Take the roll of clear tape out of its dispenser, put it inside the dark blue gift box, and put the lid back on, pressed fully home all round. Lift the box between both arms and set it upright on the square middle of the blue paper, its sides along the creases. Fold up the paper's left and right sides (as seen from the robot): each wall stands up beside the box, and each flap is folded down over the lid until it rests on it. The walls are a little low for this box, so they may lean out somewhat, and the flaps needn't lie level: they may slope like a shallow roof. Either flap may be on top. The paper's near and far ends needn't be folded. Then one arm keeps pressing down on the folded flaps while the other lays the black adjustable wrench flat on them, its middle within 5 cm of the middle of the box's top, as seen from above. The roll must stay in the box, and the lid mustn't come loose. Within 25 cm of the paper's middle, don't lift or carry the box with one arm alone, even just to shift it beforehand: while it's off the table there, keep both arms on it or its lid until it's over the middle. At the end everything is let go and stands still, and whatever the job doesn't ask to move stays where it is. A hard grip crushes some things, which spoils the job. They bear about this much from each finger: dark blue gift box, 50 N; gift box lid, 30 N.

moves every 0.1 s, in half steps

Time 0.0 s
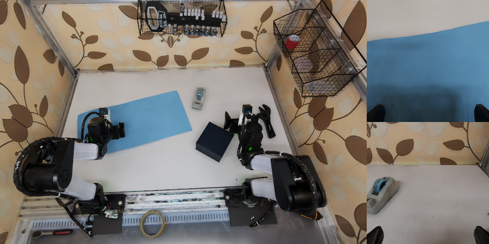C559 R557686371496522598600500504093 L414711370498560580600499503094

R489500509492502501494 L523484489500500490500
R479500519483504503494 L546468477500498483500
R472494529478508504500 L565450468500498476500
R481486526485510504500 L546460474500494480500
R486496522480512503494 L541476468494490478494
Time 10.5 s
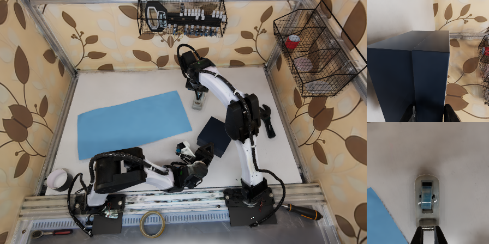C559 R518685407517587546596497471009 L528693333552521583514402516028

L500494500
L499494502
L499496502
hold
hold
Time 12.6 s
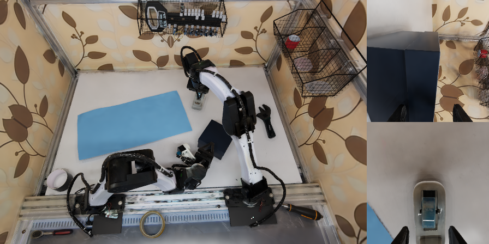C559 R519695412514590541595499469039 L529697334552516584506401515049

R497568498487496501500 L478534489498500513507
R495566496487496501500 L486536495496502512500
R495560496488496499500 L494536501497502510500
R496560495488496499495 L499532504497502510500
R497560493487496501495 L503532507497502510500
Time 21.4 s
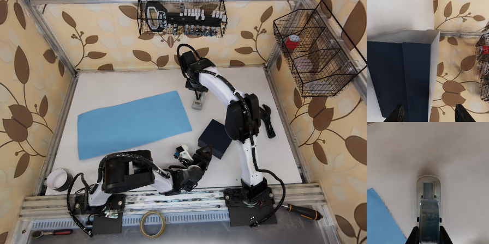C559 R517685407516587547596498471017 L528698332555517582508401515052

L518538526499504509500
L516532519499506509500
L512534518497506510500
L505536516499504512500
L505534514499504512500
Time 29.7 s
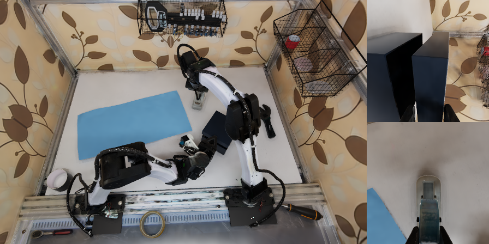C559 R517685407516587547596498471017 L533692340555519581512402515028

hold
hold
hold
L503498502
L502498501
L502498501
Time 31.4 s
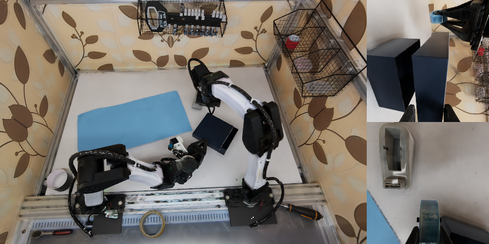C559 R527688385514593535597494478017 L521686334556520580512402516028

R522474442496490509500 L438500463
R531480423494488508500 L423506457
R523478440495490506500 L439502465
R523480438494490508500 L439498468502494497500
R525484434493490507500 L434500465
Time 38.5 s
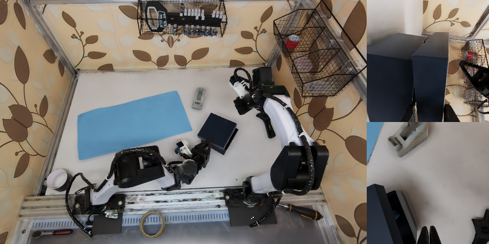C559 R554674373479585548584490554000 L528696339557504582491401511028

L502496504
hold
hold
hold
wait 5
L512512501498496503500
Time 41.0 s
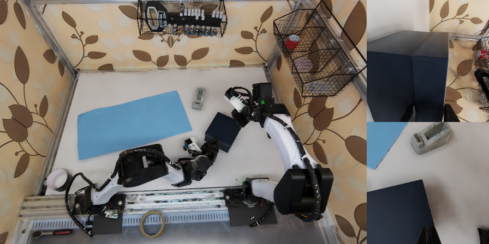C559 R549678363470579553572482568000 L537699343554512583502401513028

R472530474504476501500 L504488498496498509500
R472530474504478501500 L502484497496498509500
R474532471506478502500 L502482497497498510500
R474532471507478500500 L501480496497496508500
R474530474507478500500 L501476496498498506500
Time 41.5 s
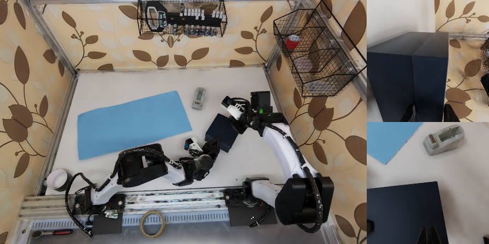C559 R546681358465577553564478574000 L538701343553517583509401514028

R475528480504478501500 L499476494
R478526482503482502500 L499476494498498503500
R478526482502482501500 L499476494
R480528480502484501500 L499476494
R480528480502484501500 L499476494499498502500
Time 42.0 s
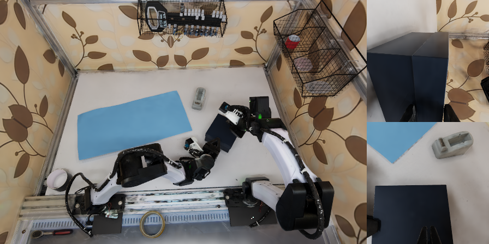C559 R544683356461575554557474578000 L538702343553519583511402515028

R481528482500486503500 L499476494
R486524485499488502500 L499476494
R488518489498490503500 L499478494
R490516490496492502500 L499484494
R490518490496494502500 L500492497
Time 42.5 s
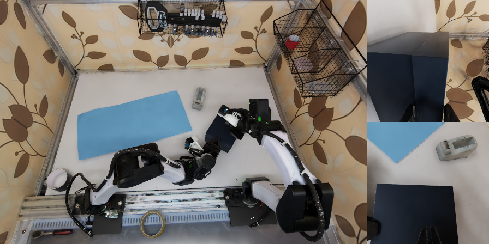C559 R543684355459574553554473580000 L538699342553519583512402516028

R491518491496496502500
R491518491494496501500
R495512494
R497506498
R498506499
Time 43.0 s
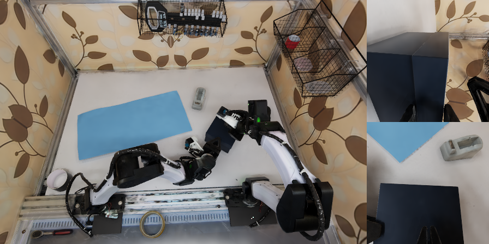C559 R542686354457574552553474581000 L538699342552519583511402516028

R500504497
hold
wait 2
R511510505 L498508499
R521518512 L498514499
R519530511 L497520498
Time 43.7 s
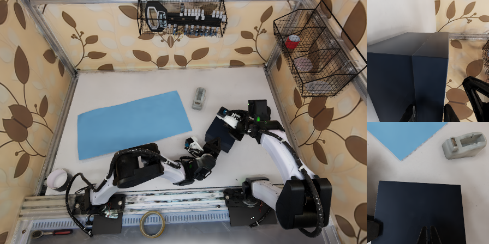C559 R543688355457575550552476582000 L537699342552519583511402516028

R513532509 L498524496
R505532506 L497522498500500500514
R503528510506500502500 L497522498499500502511
R505524511506502502500 L493524490500500503510
R506518512506502502500 L487524481
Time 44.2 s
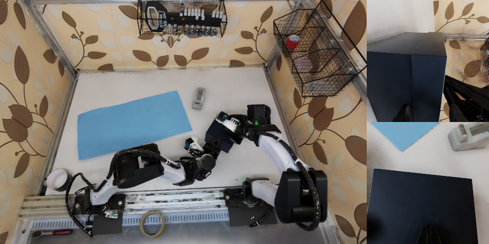C559 R543695354456576549552477582000 L538698342552518584510402515041

R506510512507502500500 L476524465
R507516507 L465526453
R507520500498504499500 L451522465496514509500
R511526495494504498500 L445512480492528511500
R511528488490504497500 L446510500489540515495
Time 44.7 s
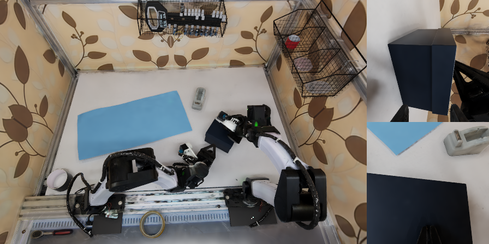C559 R543696356455573552551473582000 L530700335556523579516403517041

R512532484486506495500 L453514513490548517495
R515536479485506494500 L462524515490554520492
R515540476482506494500 L468534507491560526494
R518518481486506495514 L474538506492562529493
R519498484491504496507 L475540504492564531500
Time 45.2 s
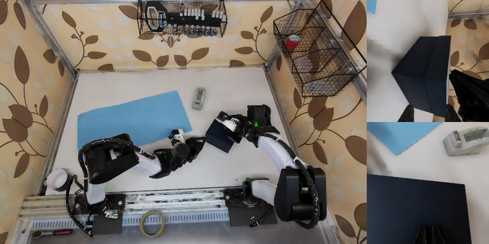C559 R543696356455572552551473581004 L522699342570531565526405517031

R529490477492504497511 L476544505494566533494
R538478478498504499507 L476548502493566534500
R549476474501502498524 L482548504495566534494
R552482466501498498518 L491538509498568530500
R553488461500496500527 L499530512500568527494
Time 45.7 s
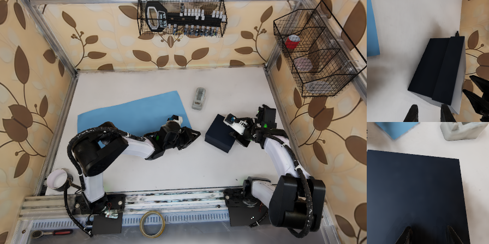C559 R552695351459575552555475580037 L516702351580545540547412506021

R549490456500494500518 L499536512499566529500
R542498456500492503522 L499550509498566530495
R535504459500490503514 L496570505494566535500
R523518465500488503514 L498580503494564535494
R512532469499488502507 L499578502494564535495
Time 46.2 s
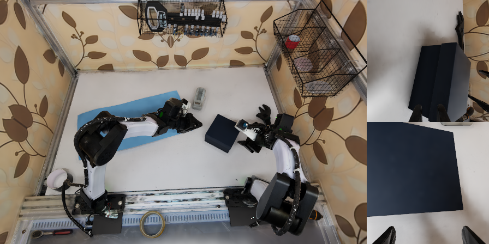C559 R562696345459574553554473580068 L519700361582554517557419483013

R498552476498488503500 L504572498495562534500
R495562484498492503500 L504570495495562531500
R495542494 L493568483491546523500
R500534503 L490570476489542522500
R503528507 L490570476488538521500
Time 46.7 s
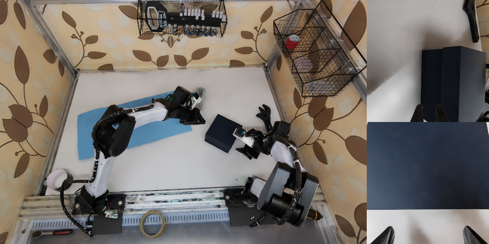C559 R561706342456575549551475583070 L523703366576565500560429463011

R501534506502498501500 L501560486492536519500
R500528503 L496554485489530515500
R501514506 L495556476488528513495
R500504503 L496556475488526513495
L500556476487526511495
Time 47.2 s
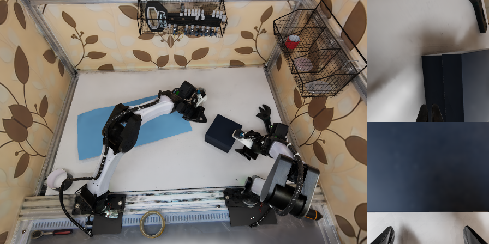C559 R562710344456575550550474583070 L526704368571570493559435451001

R498502496 L500556476487524511500
R497502493 L502554477487524511500
R497502493 L504554474487524511500
R497502493 L501552471486520509500
R497502493 L495552466484514508500
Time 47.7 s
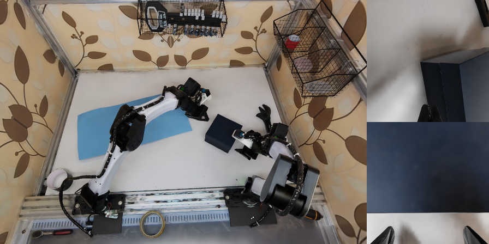C559 R562710344456574550550473583070 L528705370569572489556439444000

R497502493 L490552466483510507500
R499502494 L489550470482508504500
R498502496 L490550473482508504500
L490550473482508504500
L490546476484506505500
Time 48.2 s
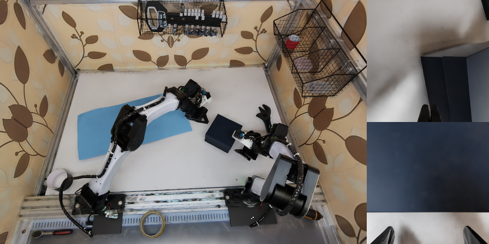C559 R561711343455574550550475583070 L527707368567573486555438444000

L493534483488504503500
L495514489494502501500
L498500496
hold
L500494503
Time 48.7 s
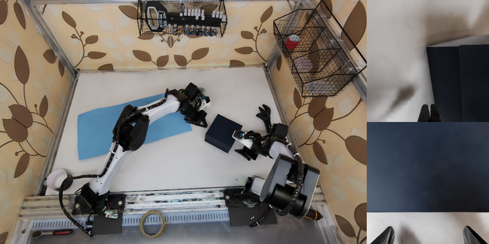C559 R561711343455574549550475583070 L526712365565573480556436447000

L502494504
L502494504
L502494504
L502494504
L500494503
L500494503
L502494504
L502492504
L502490504
R491500509 L515492496
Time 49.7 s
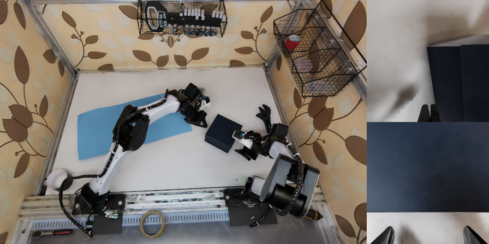C559 R561711343455574549550475583070 L526712365565573480555436447000

R482498519 L529492487
R476496522502502501500 L537490480500502497500
R480496525503502500500 L542490476
R486492522506502502500 L542484476499504494500
R488484523510500503500 L541482478497506490500
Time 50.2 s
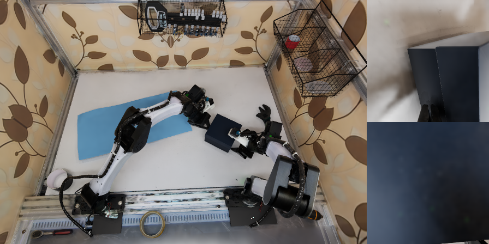C559 R557710345453574548550477583070 L530711362565573479555436447000

R485478524513496507500 L543478474496508485500
R481472526517494507500 L549470466496512482500
R481456526517492507500 L549454466496514482500
R481440526518492506500 L549438466497514480500
R473418527518488506500 L539418467497512480500
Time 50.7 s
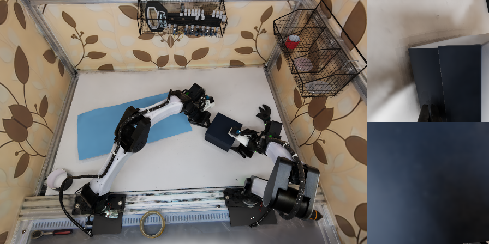C559 R557709345454573550552477582070 L531709363566573480555436447000

R462402529518484506500 L526408467496510482500
R438402534515478506500 L500400466496504482500
R424408536514478508500 L480386466496500482500
R435428532513482507500 L487390461498502479500
R431446534513484507500 L486406468502502477500
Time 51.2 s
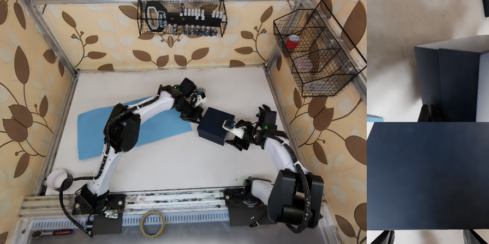C559 R548697349448572547544475587070 L521701364566574484560436453000

R423458535513482507500 L482432470502500477500
R407460544514476508500 L468450477501496478500
R425454549520480507500 L491448486505500476500
R423448555523482506500 L491440496509498474500
R416446558524480508500 L484438501512496474500
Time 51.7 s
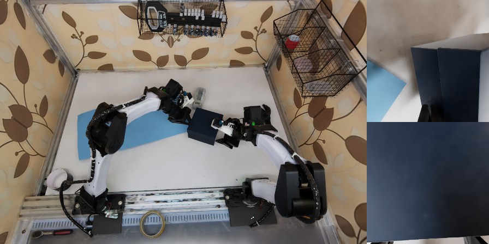C559 R536698350445574538535479592070 L507701362566574488565435460000

R398448559523476509500 L466442500510494475500
R417448556525480510500 L487442501513498475500
R415444557526480512500 L488444506513498475500
R407444556526478512500 L481450506513496475500
R388442560526474512500 L461454506511492478500
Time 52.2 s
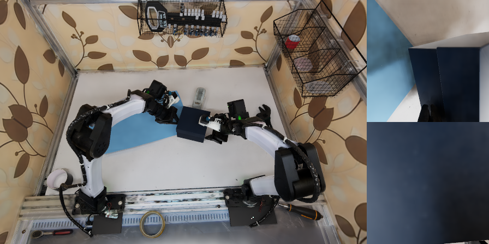C559 R523699354441575531524480595070 L492700363568573496569435467000

R405442552527478514500 L482452504511496478500
R405440552527478514500 L484450508512496479500
R399442551525478516500 L477454508512496479500
R379442551524472515500 L458460507511492481500
R397440547525476516500 L478460506511498481500
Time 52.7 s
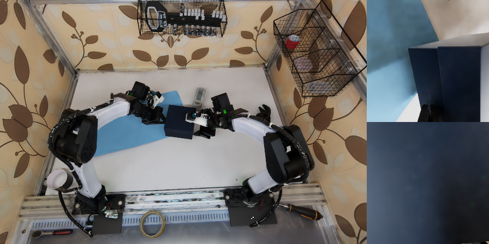C559 R509698359438575524514480597070 L478699364568573505572435476000

R398440545525476516500 L479460509511498481500
R392442543523476516500 L473462510513498482500
R372444543523472516500 L455466507511494481500
R393444536522476518500 L476464505511500481500
R395444533520476517500 L479464505511500481500
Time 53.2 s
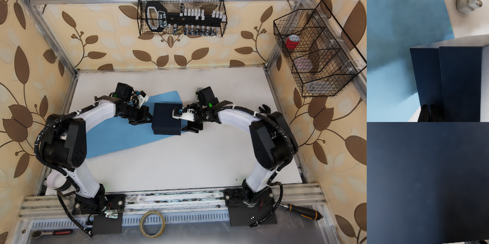C559 R496697364436574519505478598070 L465698367567573514574435483000

R391446532517474517500 L476464505511500481500
R371446532517470517500 L458466504508496481500
R392446523519474518500 L477466501508500481500
R393446519517472517500 L480468498508502481500
R388448515514470518500 L475472494506502482500
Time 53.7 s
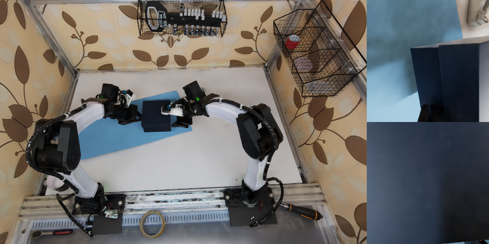C559 R483697369434574514496478597070 L452697369564573524576436489000

R368450518514466518500 L458472497506498482500
R389450511513470519500 L477472494504502481500
R390450502513468519500 L479474488501502481500
R387450500512466518500 L477476488501500481500
R367452503510462520500 L460478491501496481500
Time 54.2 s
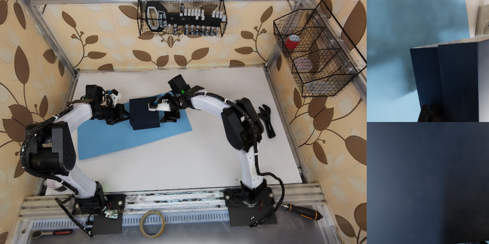C559 R469696375433574508486477596070 L437697371561572532577436496000

R386454497510468520500 L477478488501500481500
R394470490509468519500 L485496487501502481500
R396486487507468517500 L488512486501504481500
R398488488507470517500 L490514490501502481500
R406496486509472519500 L499524494501504481500
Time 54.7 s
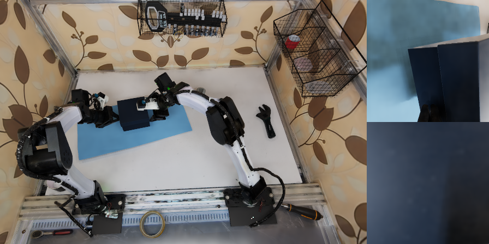C559 R456701378433574501477478595070 L426699370558572538577436504000

R417498485509474519500 L510536500502508480500
R427496482509476521500 L519542501504510481500
R434496479511478523500 L524542500503510482500
R445490480510482520500 L527532500503510485500
R450488484510484520500 L523524502502508487500
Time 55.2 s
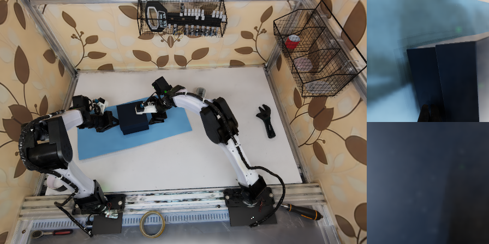C559 R454709378434575498474479594070 L424708370558572538576436505000

R463492490509488514500 L516518499500506490500
R474496496509492509500 L507516497498504496500
R474492496509492509500 L508512496498504496500
R484492501508494506500 L499512494497502498500
R492494504509496504500 L492512494
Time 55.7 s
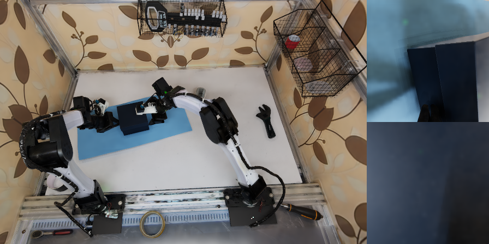C559 R454710378434575498473479594070 L424709370558572538577436504000

R497494508508496503500 L487514493496500499500
R503492510508496503500 L484512491
R505486514509496504500 L483512490494500498500
R509486514509496504500 L482510487494500498500
R512484514509498504500 L483510485492502497500
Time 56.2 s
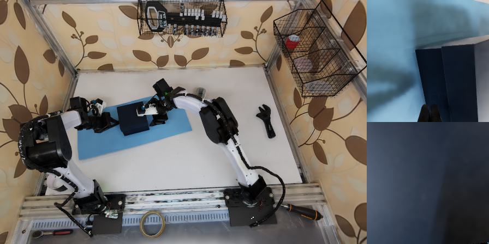C559 R456712378435576497472480594070 L420709370557572539577437504000

R514478515509498504500 L486508485492502497500
R507470515510498507500 L492508487492502497500
R498462516511496508500 L497506490494502495500
R493460513511496508500 L500506493494502495500
R492460514511496508500 L501506496494502495500
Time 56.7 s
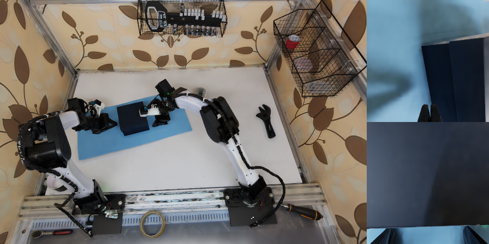C559 R458714378436577496472481594070 L419709369557573538578437504000

R492460514511498508500 L501506496494502495500
R492460514511498508500 L501504496494502495500
R493460513511498508500 L500504497495500496500
R492462511510498507500 L500506497
R493472510508498506500 L501504498
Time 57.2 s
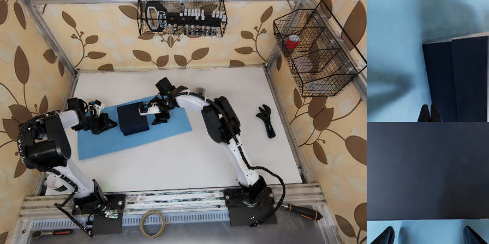C559 R458710379434575498472477593070 L419710368558572537577436505000

R495486506
R496496505
R498498503
R498498503
hold
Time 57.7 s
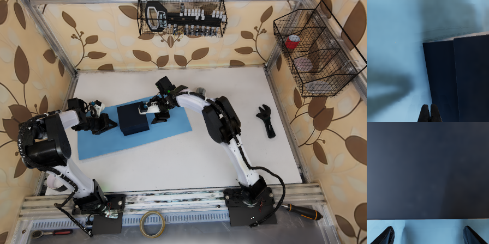C559 R457708379433575499471475593070 L419710368559572536576436505000

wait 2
R500506500
R500504500
R500506500
R501506498
R501506498
R501506498
R514502501494516498500 L491496496499498504510
R528496503490530497500 L480492493499496509510
R541492505485544497507 L471488489498496513517
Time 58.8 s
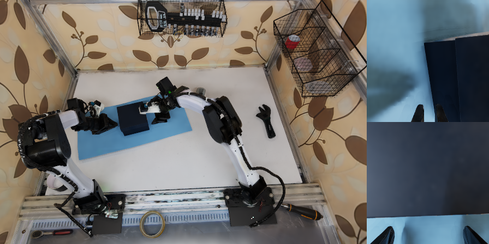C559 R459709379434575500477479595071 L418710368558573536576436506012

R546480511485552497507 L463484486498494516509
R543472519487556498506 L463480483499496519514
R545474520485558497500 L461480482499496522510
R546482518484558495500 L461482482498496523514
R550490516485560494500 L460484481496496522509
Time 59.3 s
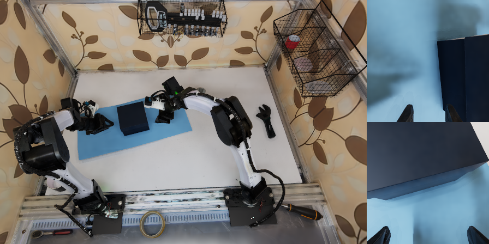C559 R466704380437576512506489599078 L412708366552577537580441510034

R551494515485560494506 L456486478496496522513
R551494515485560494506 L455488477498496523509
R552496518485560494505 L456490476497494525513
R553496519486560495500 L456492476496494526509
R555502515485560494500 L454496474496494526512
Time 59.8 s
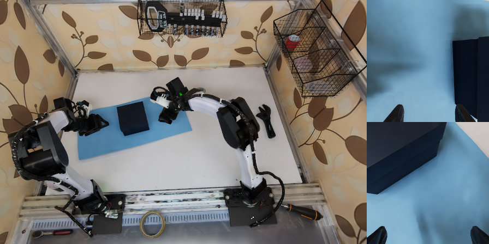C559 R474703381445580523536498593086 L405706364542582538585450514054

R555504513485560494500 L451500472494494525508
R555508513485560494500 L449502468493494527512
R556510511485560494500 L449502468493494527508
R560516509485560494500 L450504466494494528511
R563516509483562493500 L449506465493494530507
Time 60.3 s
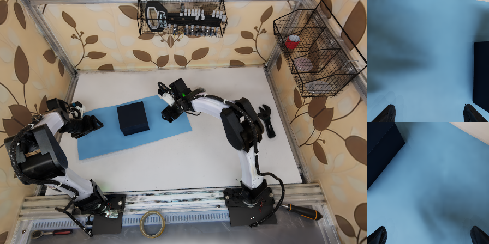C559 R481704383455584531564506577086 L396706361530587539590460519072

R564518507483562493505 L448512462492494529511
R563518506483560493505 L447516461492494529507
R565518502481560492500 L444518462491492530510
R566518501481560492500 L441518462492492531507
R566518501481560492500 L439516465495492534510
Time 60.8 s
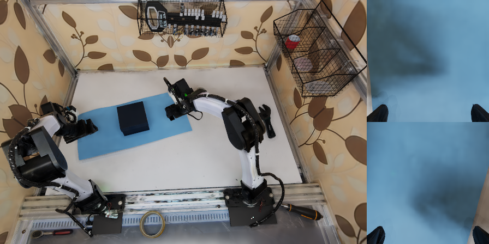C559 R489707385467588534585512551090 L387709356517592536593473525089

R564516500484558491500 L439516468495492534506
R552512500487546491500 L452510475497494528500
R534520497493530493500 L471516486499498522500
R520526497497518493500 L484520491500500517500
R514528498500512493500 L493524493499500514500
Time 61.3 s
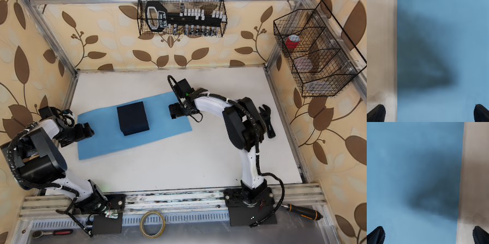C559 R494708385474590534593514533090 L382712354508593535594482528093

R510532497501510491500 L496522495499500512500
R510538497500508490500 L498522496499500509500
R508540496500508490500 L501524496499500509500
R506546492499506492500 L505528494497500508500
R505550489499506492500 L505530489495500506500
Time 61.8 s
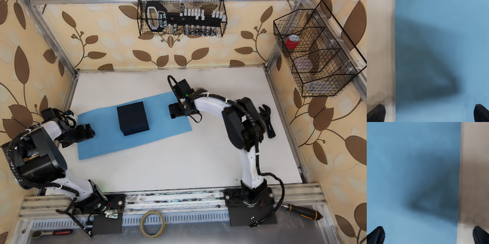C559 R493709386474590535594515531090 L382714354506593537595483527093

R508548486497504490500 L503526490495498506500
R509546487498504489500 L501522488495498506500
R510540490500504490500 L499518487495498506500
R511538491500504490500 L501518486495498506500
R511536491498504489500 L501518486494498505500
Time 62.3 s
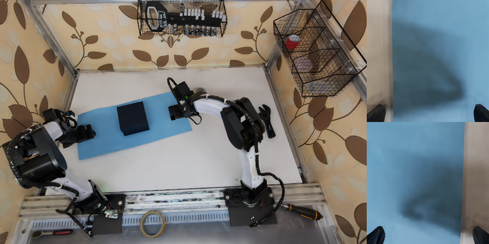C559 R493711385474590535594514532090 L382715354506593538595483527093

R510532493500504490500 L501518486494498505500
R510532493500504490500 L502518484494498505500
R510532493499504492500 L502518484494498505500
R510530493499504492500 L502518484494498505500
R508522496497504493500 L502516484493498503500
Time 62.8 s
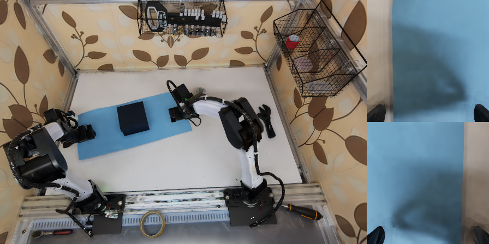C559 R494714384477591535594512531090 L382716354504592538595485527093

R506510499 L502516484493498500500
R503504500 L503516485493498500500
R503504500 L503516485493498500500
R503504500 L503514485493498500500
R503504500 L503516485493498500500
R503504500 L503514485494498498500
